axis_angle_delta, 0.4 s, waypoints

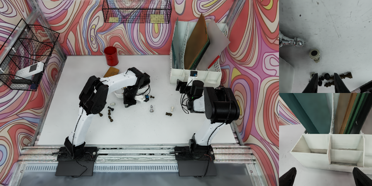R 413 -306 96, 94 6 -32, 2 -99 -11, 90. L 276 57 53, -9 30 -95, -99 -11 6, 28. Camera -196 -28 879, 56 1 -83, 0 -100 -1

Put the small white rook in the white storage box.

right position: 0.0 0.0 0.0
left position: 1.0 -1.0 -0.1; rotation: -0.72 -0.69 0.00 3.3; gripper: 2.9
